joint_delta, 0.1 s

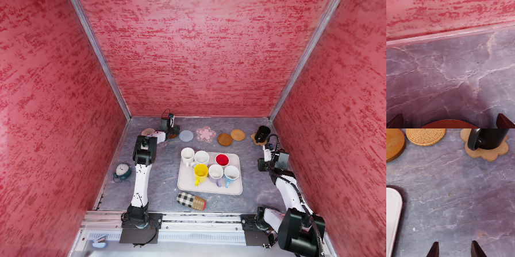R joints -15 61 32 -19 -11 -11, 294 -356 111, 70 0 -72, 0 -100 0, 32. L joints -8 141 99 6 3 2, 632 207 19, 79 -16 -60, -20 -98 0, 93. Camera -149 37 928, 64 1 -76, 1 -100 0

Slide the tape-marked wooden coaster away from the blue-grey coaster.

R500500500500500500499 L520433404484515512501
